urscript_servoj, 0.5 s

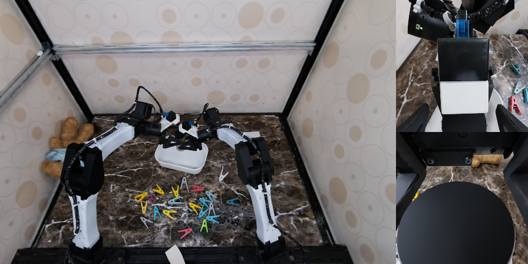R joints 20 133 105 -30 -64 -57, 441 13 133, -9 92 -37, 100 10 1, 45. L joints -19 121 97 -25 58 46, 442 12 192, 7 -91 -41, -100 -6 -3, 80. Camera -123 -63 883, 64 0 -77, -1 -100 0
servoj([0.3484, 2.3234, 1.8240, -0.5195, -1.1087, -0.9866]) # right
rq_move(131) # right
servoj([-0.3231, 2.1111, 1.6921, -0.4428, 1.0038, 0.8106]) # left
rq_move(36) # left

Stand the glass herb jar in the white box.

servoj([0.3484, 2.3234, 1.8240, -0.5195, -1.1034, -0.9866]) # right
rq_move(255) # right
servoj([-0.3308, 2.1178, 1.6547, -0.3845, 0.9721, 0.7685]) # left
rq_move(48) # left
